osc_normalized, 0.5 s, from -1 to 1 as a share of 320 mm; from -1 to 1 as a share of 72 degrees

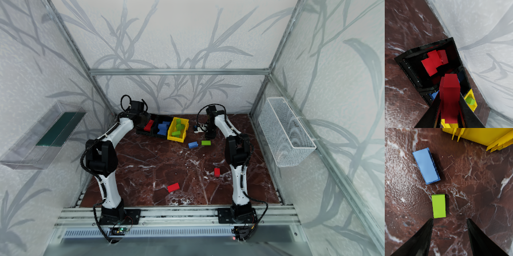R 472 -177 79, 15 19 -97, 99 -4 15, 56. L 547 233 161, 66 -1 -75, 63 -53 57, 23. Camera -119 -69 881, 63 -1 -77, -1 -100 0

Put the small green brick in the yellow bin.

[0.005, 0.002, 0.003, 0.000, -0.003, 0.002, -0.23, 0.194, 0.022, -0.097, -0.025, -0.020, 0.052, 1.00]
